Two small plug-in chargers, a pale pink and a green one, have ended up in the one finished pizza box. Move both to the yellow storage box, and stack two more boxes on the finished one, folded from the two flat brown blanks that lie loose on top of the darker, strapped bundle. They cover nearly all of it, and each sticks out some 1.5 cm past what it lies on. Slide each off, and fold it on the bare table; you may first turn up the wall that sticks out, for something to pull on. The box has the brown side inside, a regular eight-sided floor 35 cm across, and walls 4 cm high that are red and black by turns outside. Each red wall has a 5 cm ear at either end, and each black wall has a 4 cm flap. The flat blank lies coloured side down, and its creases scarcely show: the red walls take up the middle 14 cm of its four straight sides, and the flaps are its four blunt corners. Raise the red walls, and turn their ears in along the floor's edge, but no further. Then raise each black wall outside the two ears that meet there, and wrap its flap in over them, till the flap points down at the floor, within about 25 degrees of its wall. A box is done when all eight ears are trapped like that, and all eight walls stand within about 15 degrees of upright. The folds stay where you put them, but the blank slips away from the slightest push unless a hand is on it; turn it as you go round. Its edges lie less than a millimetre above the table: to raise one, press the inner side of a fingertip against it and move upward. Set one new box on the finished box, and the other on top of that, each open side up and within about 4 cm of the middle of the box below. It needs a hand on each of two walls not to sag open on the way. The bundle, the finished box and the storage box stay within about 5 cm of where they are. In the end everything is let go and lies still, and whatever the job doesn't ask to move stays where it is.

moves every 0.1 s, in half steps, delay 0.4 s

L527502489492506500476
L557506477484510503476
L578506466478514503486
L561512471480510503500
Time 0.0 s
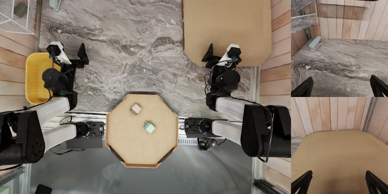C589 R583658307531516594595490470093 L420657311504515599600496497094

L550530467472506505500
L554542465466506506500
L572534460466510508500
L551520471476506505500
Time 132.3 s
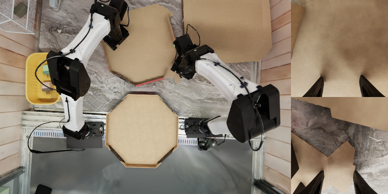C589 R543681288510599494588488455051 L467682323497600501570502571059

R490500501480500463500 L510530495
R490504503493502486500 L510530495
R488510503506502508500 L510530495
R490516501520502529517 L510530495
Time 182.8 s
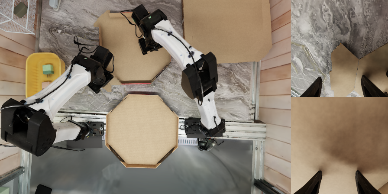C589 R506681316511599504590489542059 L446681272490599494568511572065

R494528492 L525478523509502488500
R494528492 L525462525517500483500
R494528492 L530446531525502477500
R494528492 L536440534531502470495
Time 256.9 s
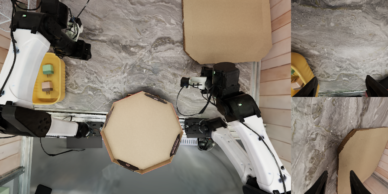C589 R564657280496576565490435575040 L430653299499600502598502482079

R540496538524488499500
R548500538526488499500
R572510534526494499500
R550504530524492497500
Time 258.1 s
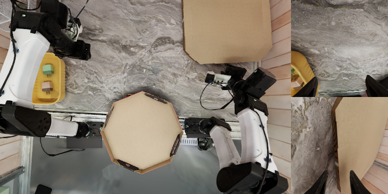C589 R592668285496564577498423564040 L430653299499600502599502483079

R503504522514494493500
R503500522512496493500
R503502520512496493500
R503504518510496493500
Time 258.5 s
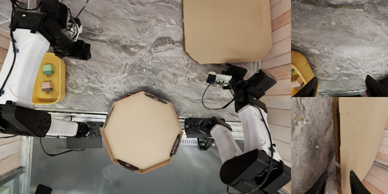C589 R593671286494561579496421561040 L430653299499600502599502483079

R503504516510496493500
R501498514510496495500
R501492514510496495500
R501490512508496496500
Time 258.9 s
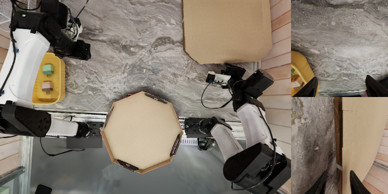C589 R593674287495560580495420560040 L430653299499600502599502483079

R499492512508496496500
R499492512506496496500
R499494510506496496500
R498496506
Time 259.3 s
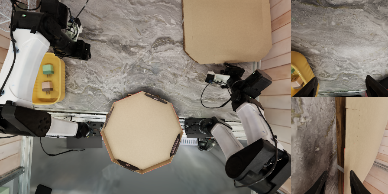C589 R594674288495560580495420559040 L430653299499600502599502483079

R500498502
hold
hold
hold
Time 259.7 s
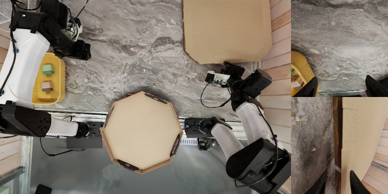C589 R594674289495558582493418557040 L430653299499600502599502483079

hold
R501504512498500502494
R501508524498500502494
R502508532
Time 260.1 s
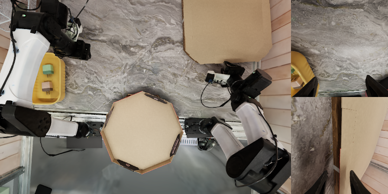C589 R594674289495557582492418557040 L430653299499600502599502483079

R508494538
R516482535508506496500
R518480533508508496495
R518486531506508496495
R516488531504508496500
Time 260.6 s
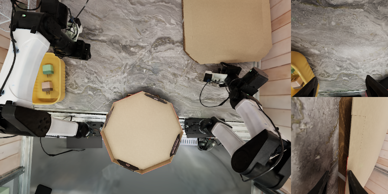C589 R592678291491560579492420560035 L430653299499600502599502483079

R518488531504508496500
R517486527504508498500
R517486525504508498500
R517486519504506498500
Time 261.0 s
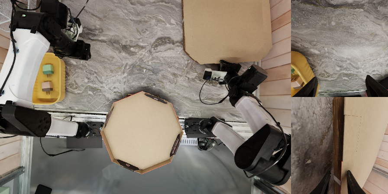C589 R592678294491559580492419558030 L430653299499600502599502483079

R515486517504506498500
R515486515504506498500
R515486513502506498500
R515488513502506498500
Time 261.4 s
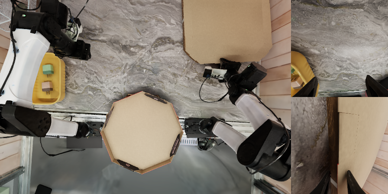C589 R592678296492558581492419558030 L430653299499600502599502483079

R515488513502506498500
R512492509502506498500
R508498504
R504500502
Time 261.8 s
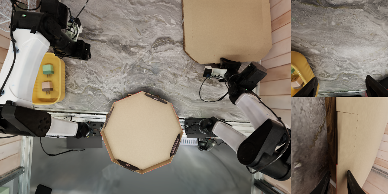C589 R592677296492558581492418557030 L430653299499600502599502483079

hold
hold
hold
hold
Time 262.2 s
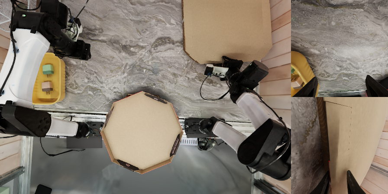C589 R593676297494557582493418557030 L430653299499600502599502483079

hold
hold
hold
R498498502
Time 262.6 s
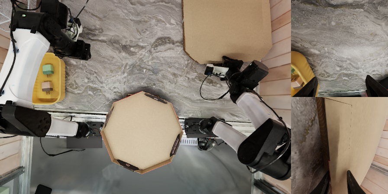C589 R594676297495557582493418557030 L430653299499600502599502483079

R500498500500500500493
R500498498500500500493
R500494498500500500490
R500490498502498500494
R500486498502498500491
R500482496502498500492
R500478496504498500490
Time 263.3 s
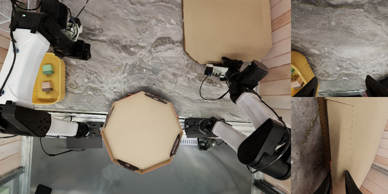C589 R594677297495558581493419558021 L430653299499600502599502483079

R500476498502498500492
R500474498502498500492
R498474498502496500495
R500478500502498500491
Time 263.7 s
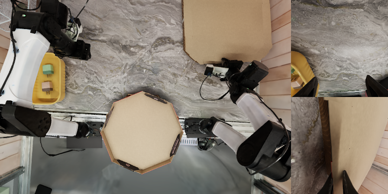C589 R593676296495558581493419558014 L430653299499600502599502483079

R496496492
R496500492
R497500490
R499500490
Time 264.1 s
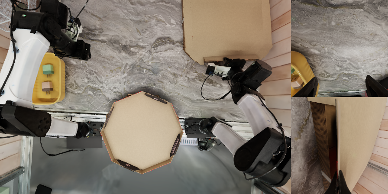C589 R594672297496557582492418556001 L430653299499600502599502483079

R498500492
R498500492
R498500494
hold
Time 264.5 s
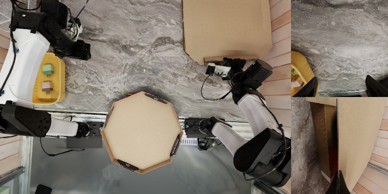C589 R594672297496557582492418557001 L430653299499600502599502483079

hold
hold
hold
hold
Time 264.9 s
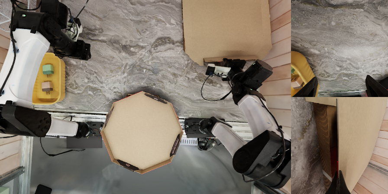C589 R593672296495558581492419557001 L430653299499600502599502483079

hold
R498496502484498501499
R498494504468498500499
R498492506454500498499
R498504500444500495499
R495522488434502495499
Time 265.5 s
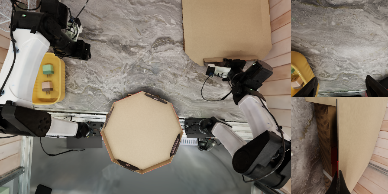C589 R593671296495559581492419558001 L430653299499600502599502483079

R497530478430502494499
R499528476430502494499
R499524476430502494499
R499522476430502494499
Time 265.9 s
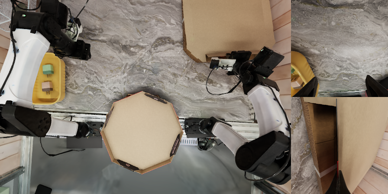C589 R594665302494572569491431572001 L430653299499600502599502483079

R497522474429502492499
R496520470429502492499
R498518468427502492499
R498518464444502493499
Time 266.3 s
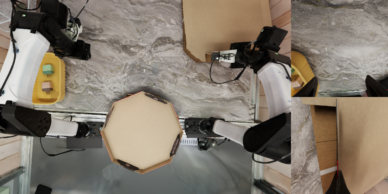C589 R594665305495589545490454588001 L430653299499600502599502483079

R498516458460502494499
R481506449472500493499
R468496454478500495499
R442492457484500495499
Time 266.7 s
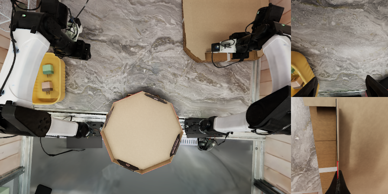C589 R594665309496598521489478597001 L430653299499600502599502483079

R424488454488500495499
R415488450490500495499
R415494450490500495499
R417502452490502495499
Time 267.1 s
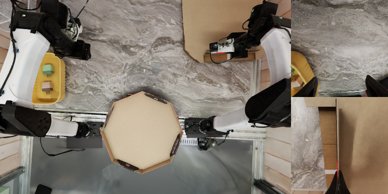C589 R590666306497599514490486598001 L430653299499600502599502483079

R422510454490504495499
R422510456490504495499 L499504510
R422508460494506494499 L497508520500496500500
R422508462496506494499 L497510526500492500500
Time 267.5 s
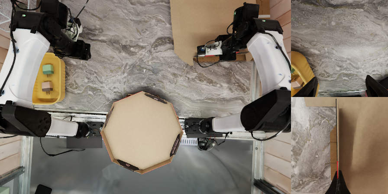C589 R576663301496599513488486598001 L430653299499600502599502483079

R422508462496506492499 L497512528500490500500
R422508466497506490499 L495510528502490500500
R422508468497506490499 L494508530502488500500
R424510468497506488499 L494508532502488500500
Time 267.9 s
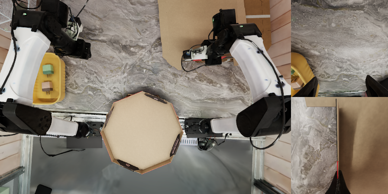C589 R561665297496599511488489599001 L430654301498600501599502483079

R424510468497506488499 L494510532502488500500
R426510470497508486499 L494510530502488500500
R424514472497508484499 L493510528502488500500
R425516476497508484499 L494510530502486500500
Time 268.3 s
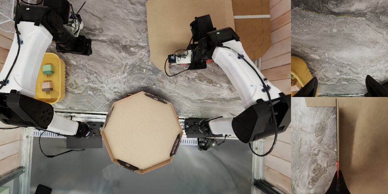C589 R547665293497599511488489599001 L430656305498600501599502487079

R427516476497508482499 L494510530502486500500
R429518474497506482499 L494512532500486500500
R429518474499506482499 L494512530500488500500
R428520472499506482499 L493512528500488500500
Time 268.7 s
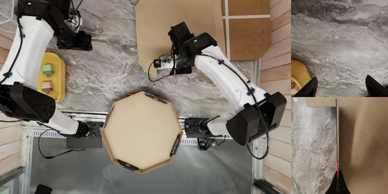C589 R532666288500599511488489599001 L430658310498600501600502491079

R428520472499506482499 L495508514498490500500
R429522474499506482499 L494504506498492500500
R429522474499506484499 L494500500
R429518474499506484499 L494500496
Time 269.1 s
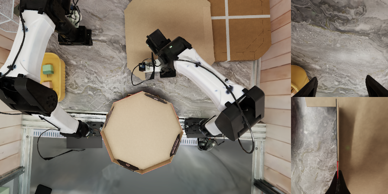C589 R518667285503599511489489599001 L429660315498600502600502496079

R428514472499504486499 L494500496
R430510471499504488499 L496502496
R430510470499504488499 L496502498
R430510468499504488499
